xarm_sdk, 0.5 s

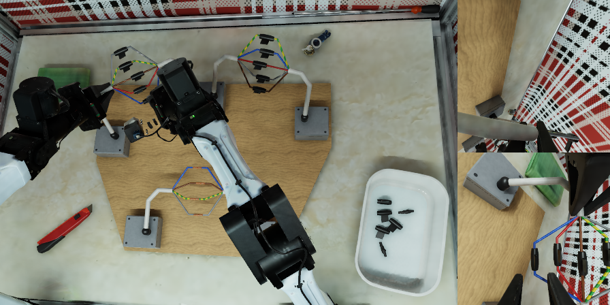R 468 40 133, 37 69 -62, 66 27 70, 25. L 499 149 152, 72 -37 -59, 69 29 66, 10. Camera 123 -238 942, 26 14 -95, 0 -99 -14
right.set_servo_cartesian([468.0, 40.5, 132.7, 131.4, -21.0, 134.2])
right.set_gripper_position(243)
left.set_servo_cartesian([498.8, 148.5, 152.2, 131.9, 27.5, 85.4])
left.set_gripper_position(98)

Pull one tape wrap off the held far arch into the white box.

right.set_servo_cartesian([469.7, 45.6, 128.7, 131.5, -21.5, 134.6])
right.set_gripper_position(250)
left.set_gripper_position(0)
